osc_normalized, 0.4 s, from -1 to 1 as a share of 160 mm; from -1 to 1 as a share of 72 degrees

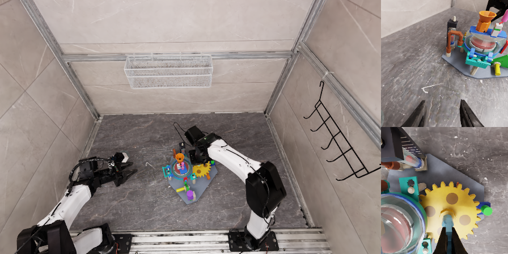R 328 -92 121, 28 7 -96, 21 -98 -1, 6. L 283 221 137, 53 -73 -43, -81 -59 1, 39. Camera -104 -50 896, 64 0 -77, -2 -100 -1

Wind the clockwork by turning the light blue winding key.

[-0.003, -0.004, -0.002, 0.001, 0.031, -0.316, 0.95, 0.000, 0.000, 0.000, 0.000, 0.000, 0.000, 0.14]
